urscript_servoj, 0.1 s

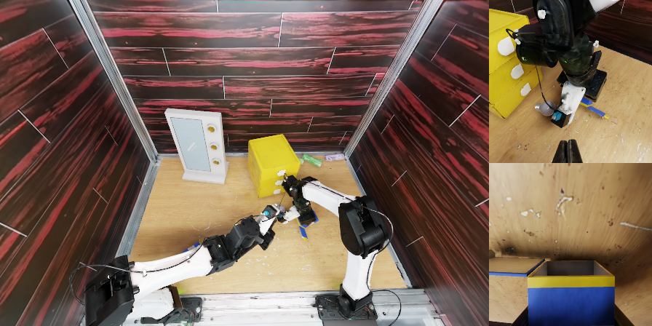R joints 22 113 79 -63 18 -77, 323 -225 51, -1 -33 -94, 98 16 -7, 49. L joints -62 76 44 10 -12 -4, 230 -49 219, 61 -70 -36, -76 -65 0, 0. Camera -76 60 882, 66 -2 -75, -2 -100 1
servoj([0.3793, 1.9795, 1.3838, -1.1052, 0.3180, -1.3412]) # right
rq_move(112) # right
servoj([-1.0796, 1.3242, 0.7760, 0.1698, -0.2123, -0.0673]) # left
rq_move(255) # left

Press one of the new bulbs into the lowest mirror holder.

servoj([0.2683, 1.9218, 1.3387, -1.0129, 0.1847, -1.4752]) # right
rq_move(119) # right
